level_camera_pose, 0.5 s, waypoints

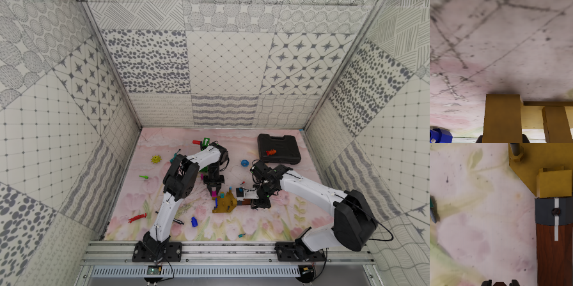R 189 798 287, -29 94 -17, 2 19 98, 11. L 9 847 365, 2 87 -50, 100 1 6, 24. Camera 888, 1 77 64, 100 -2 0
R547700322471594483502519598011 L502712341502587450600501506024

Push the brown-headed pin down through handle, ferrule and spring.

R538692329426566489494510599000 L502712341502587450600501505000
